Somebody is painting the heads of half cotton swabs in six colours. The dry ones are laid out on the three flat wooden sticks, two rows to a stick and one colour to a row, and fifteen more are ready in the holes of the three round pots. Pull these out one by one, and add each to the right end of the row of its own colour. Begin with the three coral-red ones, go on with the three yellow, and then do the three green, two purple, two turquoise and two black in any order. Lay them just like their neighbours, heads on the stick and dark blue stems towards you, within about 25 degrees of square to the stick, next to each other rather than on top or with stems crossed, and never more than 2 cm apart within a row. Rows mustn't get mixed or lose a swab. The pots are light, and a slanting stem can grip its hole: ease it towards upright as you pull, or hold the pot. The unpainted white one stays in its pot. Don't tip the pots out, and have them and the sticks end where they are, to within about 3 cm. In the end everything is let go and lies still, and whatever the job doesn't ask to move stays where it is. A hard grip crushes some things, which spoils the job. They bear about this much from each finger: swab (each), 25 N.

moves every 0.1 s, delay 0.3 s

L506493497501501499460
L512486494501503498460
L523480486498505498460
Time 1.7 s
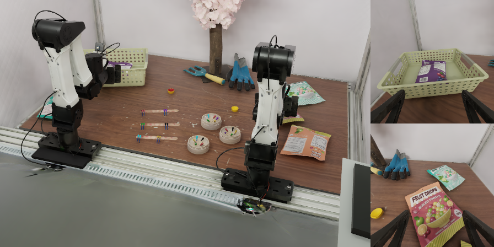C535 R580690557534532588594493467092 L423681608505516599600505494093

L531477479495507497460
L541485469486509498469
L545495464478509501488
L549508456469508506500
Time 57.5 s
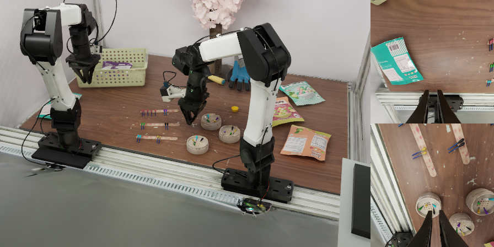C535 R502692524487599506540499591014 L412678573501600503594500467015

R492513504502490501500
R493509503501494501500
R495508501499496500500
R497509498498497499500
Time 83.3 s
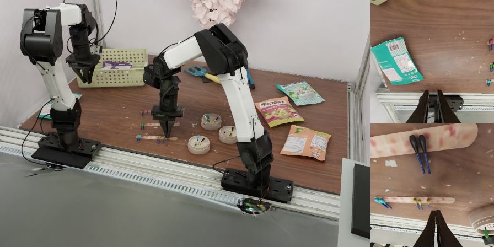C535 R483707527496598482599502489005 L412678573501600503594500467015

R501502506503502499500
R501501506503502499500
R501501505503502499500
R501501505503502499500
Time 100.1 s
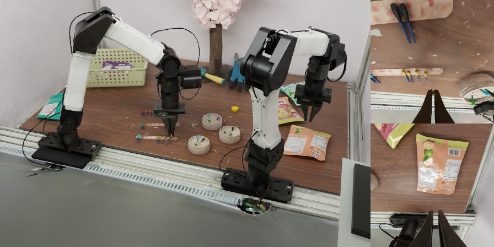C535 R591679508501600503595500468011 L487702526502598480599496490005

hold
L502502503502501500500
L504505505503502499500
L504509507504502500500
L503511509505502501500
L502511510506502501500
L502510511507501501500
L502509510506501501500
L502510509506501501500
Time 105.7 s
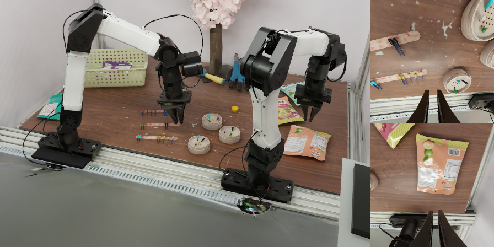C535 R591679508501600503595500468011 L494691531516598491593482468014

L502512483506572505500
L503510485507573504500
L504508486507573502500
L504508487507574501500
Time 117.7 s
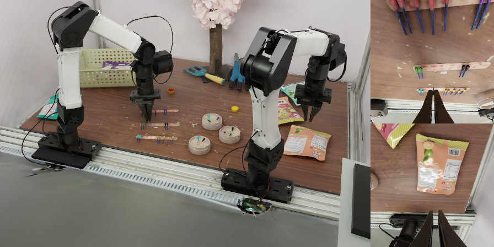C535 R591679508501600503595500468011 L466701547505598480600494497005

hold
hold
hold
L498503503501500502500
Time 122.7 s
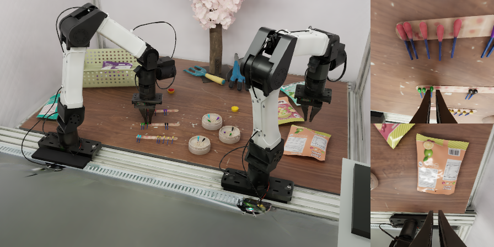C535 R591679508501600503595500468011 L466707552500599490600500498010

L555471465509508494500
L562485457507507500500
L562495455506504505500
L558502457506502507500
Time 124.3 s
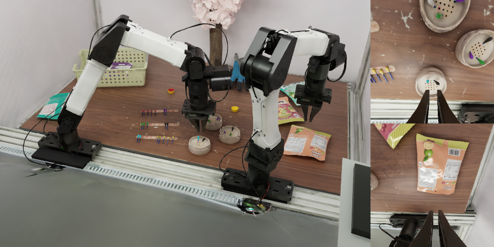C535 R591679508501600503595500468011 L510695522509599507597493478014

L497505502
L497505501
L498504500
L499503500
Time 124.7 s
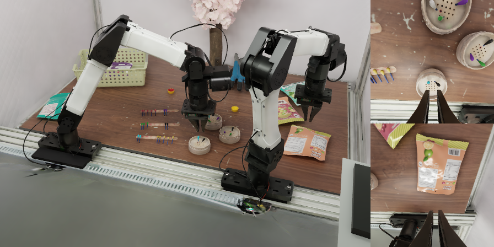C535 R591679508501600503595500468011 L510696522508599508598494479014

hold
hold
hold
hold
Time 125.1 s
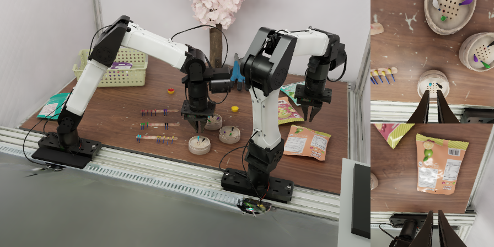C535 R591679508501600503595500468011 L509697522507599510598495479014

hold
L499502497498498501500
L498506495497496502500
L497510495497497503500
L496512495497498504500
L496512496497499504500
L496512496497499504500
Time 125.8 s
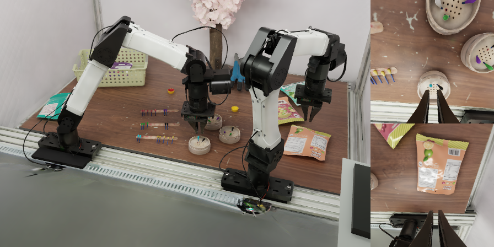C535 R591679508501600503595500468011 L509698522506599510598496481014

L497509497498500503500
L497506498
L498502499
L499501498
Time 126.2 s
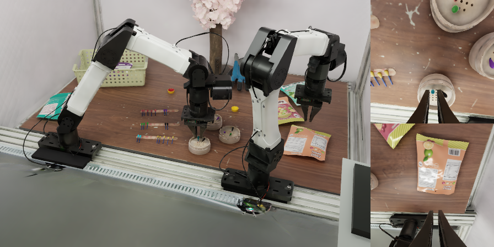C535 R591679508501600503595500468011 L508702522502600509598500482014

L499501498
L499501498
L499501498
L499501498
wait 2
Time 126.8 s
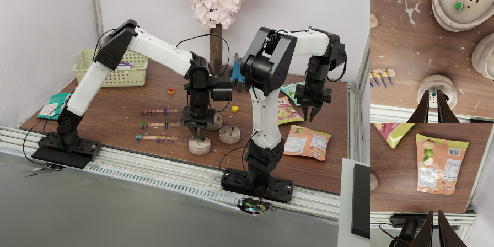C535 R591679508501600503595500468011 L508703522501600509598501482014

hold
hold
L499499501500500500492
L500499501501500500492
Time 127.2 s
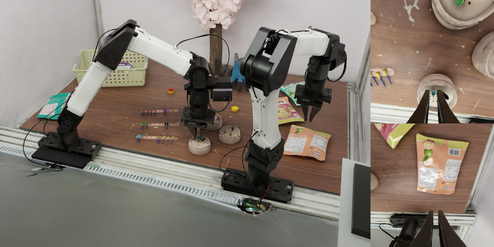C535 R591679508501600503595500468011 L508703521501600508598500482014

L500498502
L500498502
L501497502503500500500
L502497502505500499500
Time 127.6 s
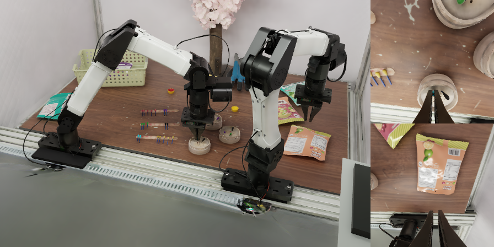C535 R591679508501600503595500468011 L508703521501600507598501482005

L502496503509500498500
L503495503513500498500
L503494503515499497500
L502493503516499497500
L502493504515498497500
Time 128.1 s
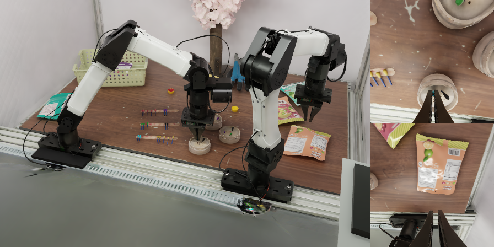C535 R591679508501600503595500468011 L508703521501599511598501481005

L502492505514498496500
L502490507512498497500
L502489508509498497500
L502485508507498497500
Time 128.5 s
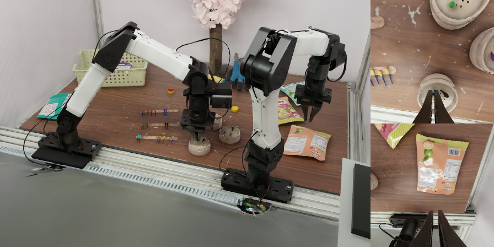C535 R591679508501600503595500468011 L508703520502597522598502481005

L502482509505499498500
L502479508504499498500
L503476508504499497500
L505478508504499497500
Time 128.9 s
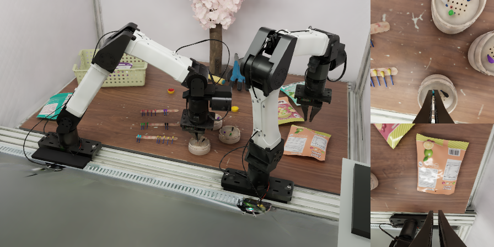C535 R591679508501600503595500468011 L508702521503596528598503482005

L504480507504499497500
L505481507503500497500
L504483506503500497500
L504484506503500496500
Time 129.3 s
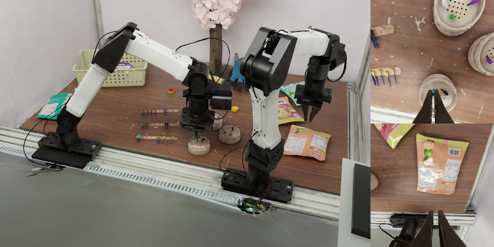C535 R591679508501600503595500468011 L507701521502596529598504482005

L505484505503500496500
L504485505502499496500
L504486504502500496500
L503488502501500497500
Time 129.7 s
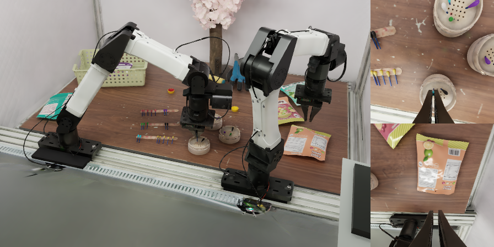C535 R591679508501600503595500468011 L507700522502595530598504482005

L502492501
L501498500
L499502499
L499503499
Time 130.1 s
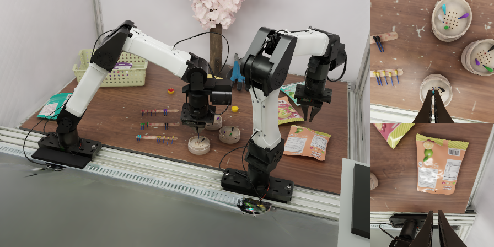C535 R591679508501600503595500468011 L509696522505595532598501482005

L499503500
L499502500
L499502499
L499502499
L499502499
L499502500
L499502500
L499502499
L499502499
L499502500
L499502500
L499502500
L499494500
L498486501500499500500
L483476504496499499500
L470466507493498498500
L444476510485497496500
L425492511479497494500
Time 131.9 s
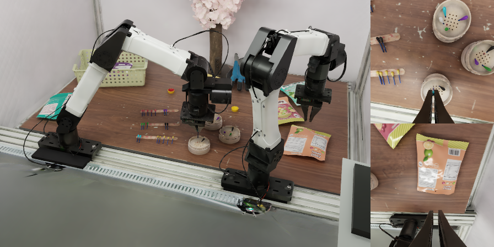C535 R591679508501600503595500468011 L508695523504595532598502482005

L421510506474498492500
L433515501471500488500
L456515494472502486500
L469515491474504487500
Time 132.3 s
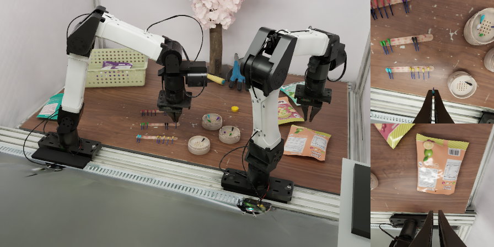C535 R591679508501600503595500468011 L485690528502598519599500487005

L484518488478505494500
L492523488482506500500
L501519489487506502500
L503517491491505503500
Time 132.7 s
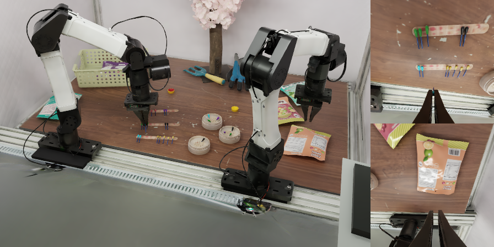C535 R591679508501600503595500468011 L464695530508600494599492493005

L504510494495503501500
L505506496497502499500
L505503497498501498500
L504503498
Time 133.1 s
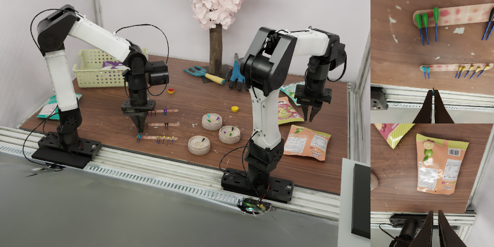C535 R591679508501600503595500468011 L461700528503598483599495490005

L503503498
L503503498
L503503498
L502503499
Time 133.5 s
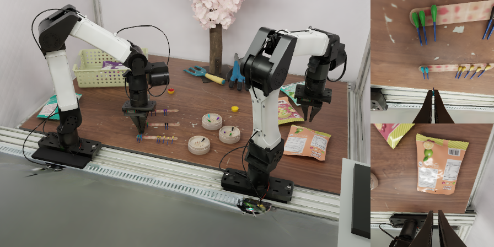C535 R591679508501600503595500468011 L462701528503598482599495489005

L501502499
hold
hold
hold
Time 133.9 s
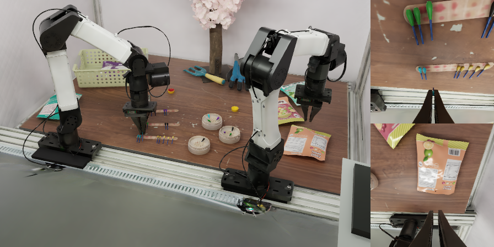C535 R591679508501600503595500468011 L463701528504598481599493489005

L501503504502499501500
L502506508504498501500
L502509511505498502500
L502510513507498503500
L501511515508498503500
L501510516509498503500
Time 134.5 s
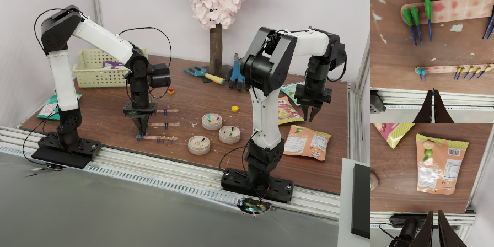C535 R591679508501600503595500468011 L463703528504598481599494489005

L502508515508498502500
L501508514508498503500
L500506512507498502500
L500504510505498502500
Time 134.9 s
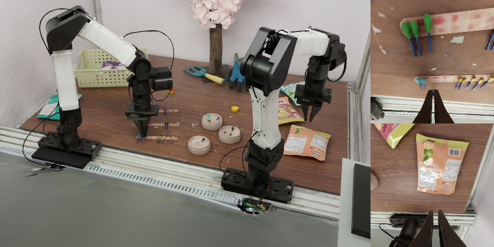C535 R591679508501600503595500468011 L464706530501599485599497488005

L500502507504498501500
L499501505503498501500
L499500505503498501500
L499500505503498501500
